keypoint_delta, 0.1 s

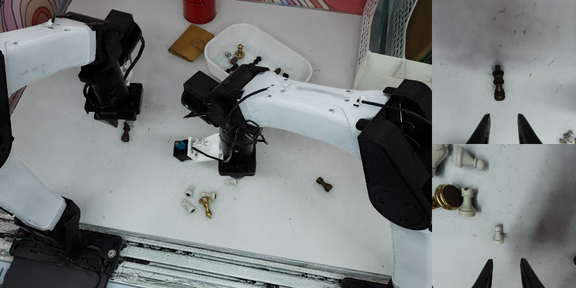R 46 665 318, 6 100 0, 3 0 100, 30. L -188 649 417, 0 100 1, 100 0 -2, 32. Camera 717, 0 87 49, 100 -1 0

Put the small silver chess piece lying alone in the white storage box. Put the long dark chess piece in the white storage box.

R500493491493500499487500499 L495504496504500496495500495
